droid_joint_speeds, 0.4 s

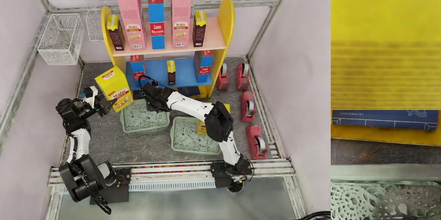R joints 51 120 102 -48 11 44, 341 64 113, 40 20 -90, 10 -98 -17, 32. L joints 22 67 35 27 76 4, 314 253 277, 58 -81 -2, -81 -58 1, 57. Camera -155 24 992, 47 -2 -88, -7 -100 -2

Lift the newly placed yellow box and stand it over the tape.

[0.00, -0.02, 0.24, -0.27, 0.00, 0.00, 0.67, 0.00, 0.00, 0.00, 0.00, 0.00, 0.00, 0.46]
